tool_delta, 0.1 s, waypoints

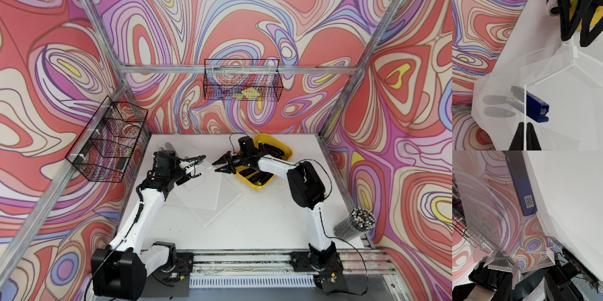R -47 740 515, -95 27 -15, 31 84 -45, 33. L -174 682 475, 22 63 74, 50 58 -64, 1. Camera 892, 0 77 64, 100 0 0

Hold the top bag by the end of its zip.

R498486504502501497467 L500501500499500499499
